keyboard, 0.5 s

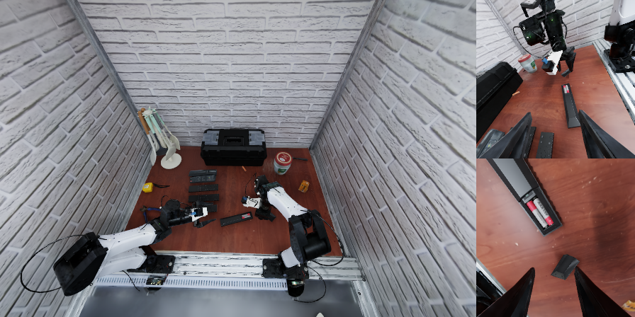R 118 866 347, -7 100 1, 30 1 95, 59. L -128 780 316, 92 26 30, 20 33 -92, 69. Camera 932, 0 77 64, 100 1 0

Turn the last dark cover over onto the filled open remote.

R> d34 f6 s2 e14 L> a12 r34 i14 l7
